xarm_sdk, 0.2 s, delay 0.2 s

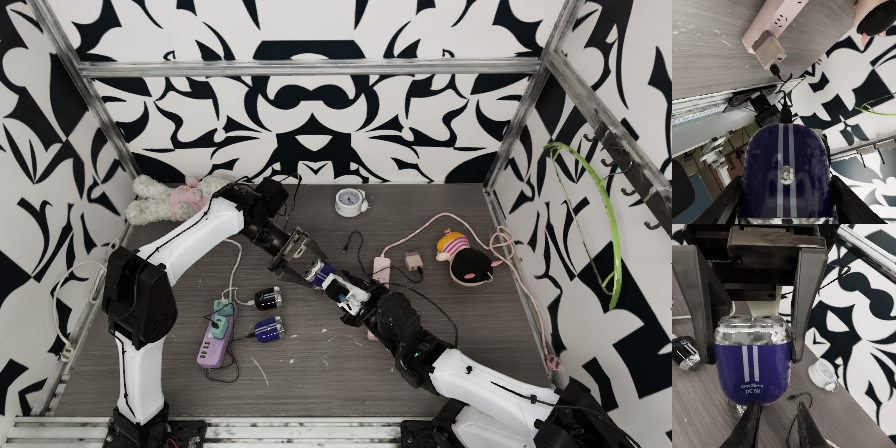R 271 -81 201, 80 57 -18, 56 -61 56, 28. L 284 -27 212, -40 -79 -46, 60 -61 52, 57. Camera -132 -67 891, 63 0 -78, 0 -100 0
right.set_servo_cartesian([271.3, -81.5, 200.5, 108.0, -54.2, 110.5])
right.set_gripper_position(245)
left.set_servo_cartesian([284.2, -26.8, 211.7, 131.3, 45.8, 5.5])
left.set_gripper_position(500)

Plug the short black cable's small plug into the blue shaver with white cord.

right.set_servo_cartesian([250.7, -99.1, 186.8, 111.5, -54.1, 108.1])
right.set_gripper_position(248)
left.set_servo_cartesian([278.9, -29.4, 197.1, 144.1, 34.2, 10.6])
left.set_gripper_position(138)
